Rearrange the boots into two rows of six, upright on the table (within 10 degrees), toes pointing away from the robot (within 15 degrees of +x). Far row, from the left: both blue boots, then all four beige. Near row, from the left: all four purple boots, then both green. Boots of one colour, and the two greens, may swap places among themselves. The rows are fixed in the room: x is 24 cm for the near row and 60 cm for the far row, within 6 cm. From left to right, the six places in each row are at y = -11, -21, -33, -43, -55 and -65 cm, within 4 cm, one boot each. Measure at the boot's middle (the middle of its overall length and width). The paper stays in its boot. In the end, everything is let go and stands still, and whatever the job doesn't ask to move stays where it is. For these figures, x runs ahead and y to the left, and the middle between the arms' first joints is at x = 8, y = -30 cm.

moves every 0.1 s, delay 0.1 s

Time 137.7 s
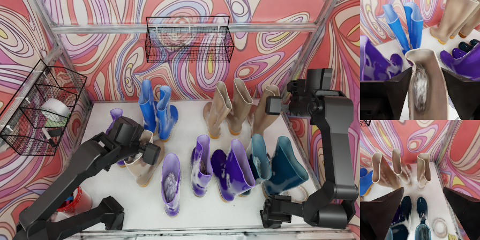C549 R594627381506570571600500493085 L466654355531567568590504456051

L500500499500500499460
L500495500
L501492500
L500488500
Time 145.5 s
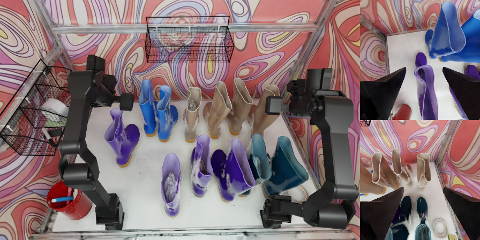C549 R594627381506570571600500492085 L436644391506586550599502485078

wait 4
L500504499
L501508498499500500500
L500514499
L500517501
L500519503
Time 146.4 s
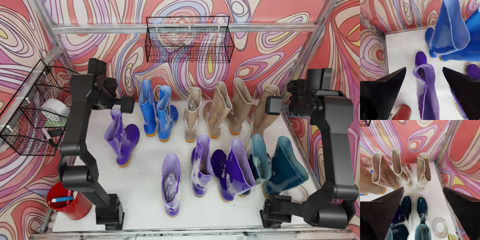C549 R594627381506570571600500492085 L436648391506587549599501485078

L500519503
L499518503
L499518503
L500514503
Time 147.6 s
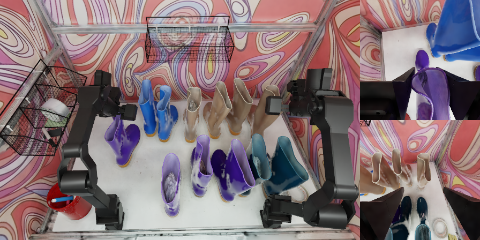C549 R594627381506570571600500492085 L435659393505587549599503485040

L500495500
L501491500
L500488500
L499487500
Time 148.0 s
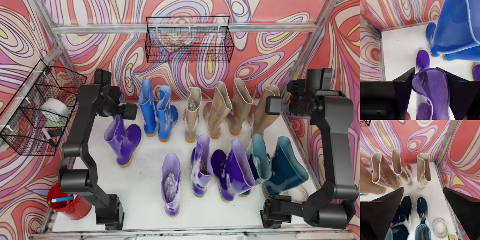C549 R594627381506570571600500492085 L436657392506587548599502484039

L499491501
L499496500
hold
hold
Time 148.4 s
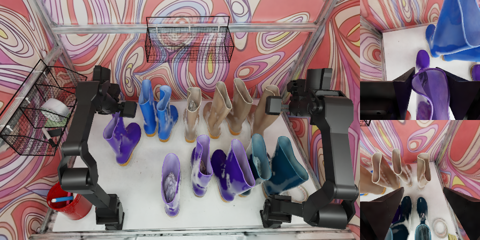C549 R594627381506570571600500492085 L436655392506587548599502484039

hold
hold
L499498501
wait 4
L502498497
L505494494499499501490
L510489485498499502490
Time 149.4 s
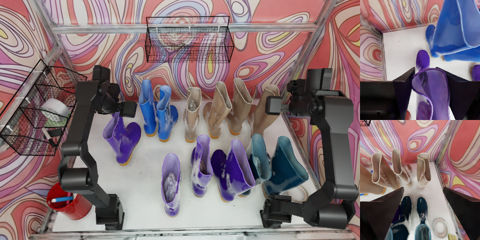C549 R594627381506570571600500492085 L436654392505587548599502485039

L514484479498498502490
L521483469
L527483461499498501490
L532489454500499500490
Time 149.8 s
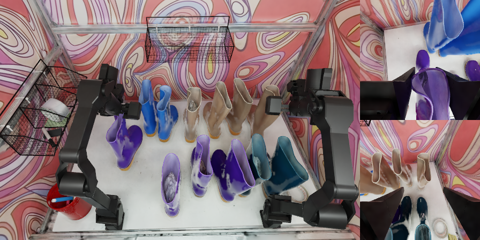C549 R594627381506570571600500492085 L443648382502588547599505486039

L535494451
L533502452501497499490
L531508455501495499490
L524517464501493500490
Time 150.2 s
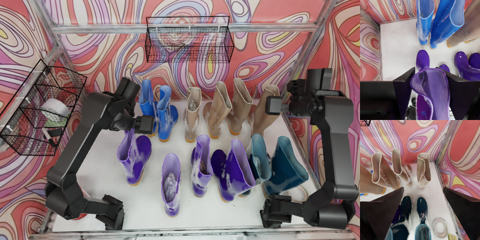C549 R594627381506570571600500492085 L456646363501588548599505489039

L519521472501492500490
L512525483499492501490
L508525489499494501490
L503520496499497501490
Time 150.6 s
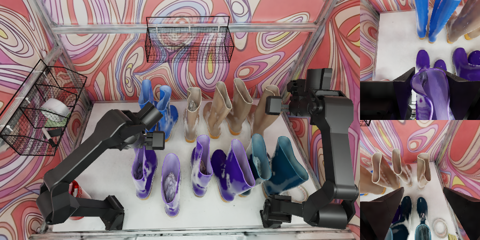C549 R594627381506570571600500492085 L463654353495587548600506499039

L500514499
L499506501501500500539
L499502500500500500539
L500500500500500500536
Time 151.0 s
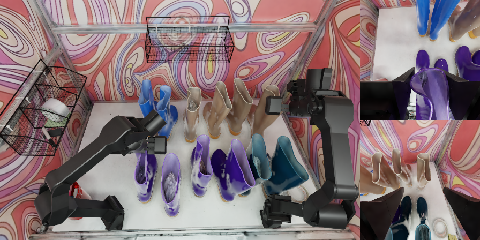C549 R594627381506570571600500492085 L464658352494587548600506501051

L500501500500500500515
hold
hold
hold
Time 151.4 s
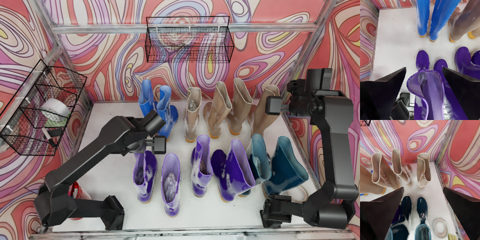C549 R594627381506570571600500492085 L463658352494587549600506501077

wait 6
L501493500501500501500
L501486498502500501500
L503476497505501499500
L504470497507502496500
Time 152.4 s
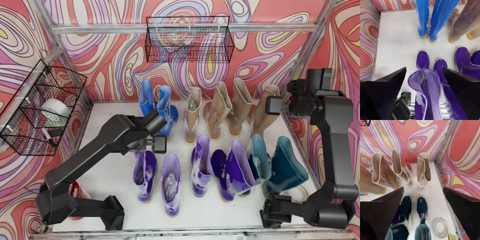C549 R594627381506570571600500492085 L464655352494586550600507500077

L500466499509504493509
L496464501510505491509
L485466509510504493505
L476469516509501495500
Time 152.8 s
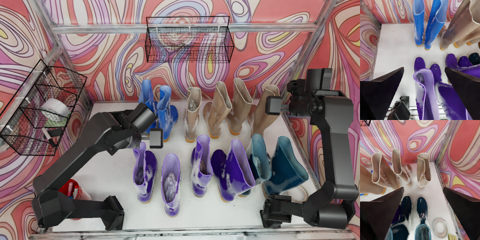C549 R594627381506570571600500492085 L463642352504580560600498496087

L468477524508498498500
L463483528507497500500
L459490532506497502500
L456492534506497504500
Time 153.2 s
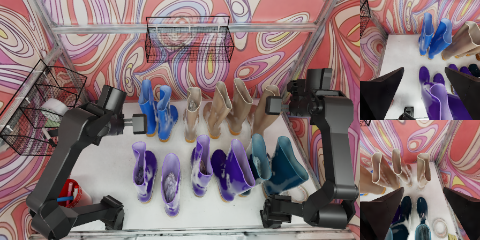C549 R594627381506570571600500492085 L450634362505573568600495498087

L461496531505497504500
L466498528504498504500
L477499520503499502500
L485499513502500502500
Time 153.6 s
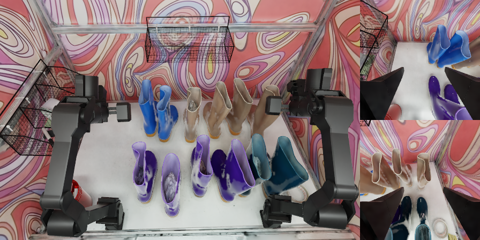C549 R594627381506570571600500492085 L437633373500569572600499502087

L494499505
L497499501
hold
hold
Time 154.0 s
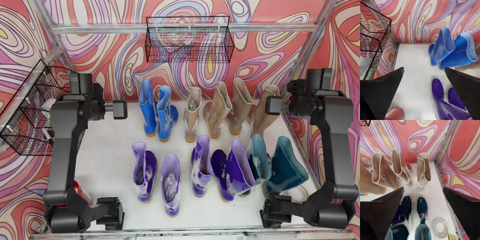C549 R594627381506570571600500492085 L433633377499568573600500501087

hold
hold
hold
hold
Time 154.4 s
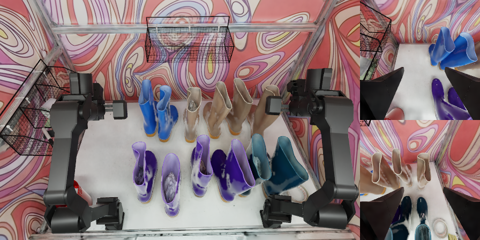C549 R594627381506570571600500492085 L433633377499568573600500501087

hold
hold
hold
hold
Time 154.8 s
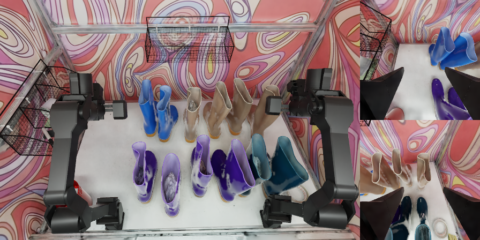C549 R594627381506570571600500492085 L433633377499568573600500501087

hold
hold
hold
hold
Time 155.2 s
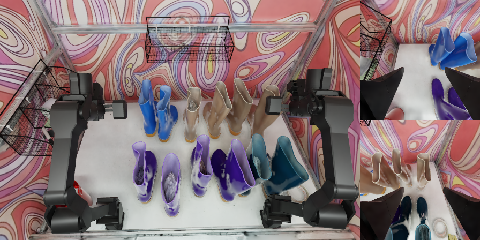C549 R594627381506570571600500492085 L433633377499568573600500501087

done
